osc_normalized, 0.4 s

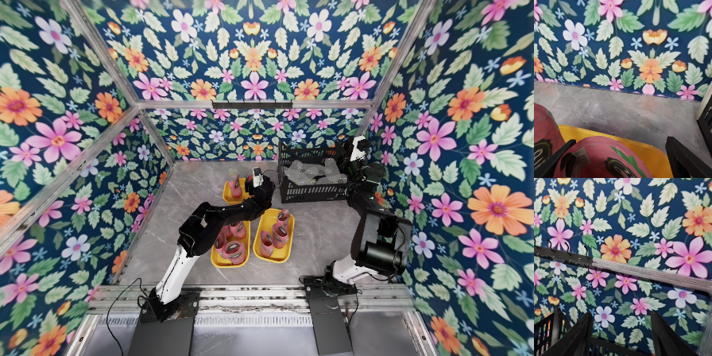R 442 -416 375, 93 18 33, 13 -98 17, 54. L 494 -45 133, 97 19 -16, 19 -98 -6, 78. Camera -56 -50 803, 63 -7 -78, -11 -99 0

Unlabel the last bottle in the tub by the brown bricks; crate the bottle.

[-0.037, 0.326, -0.102, 0.017, 0.161, -0.018, -0.17, -0.169, -0.058, 0.143, -0.007, 0.016, -0.102, -0.85]
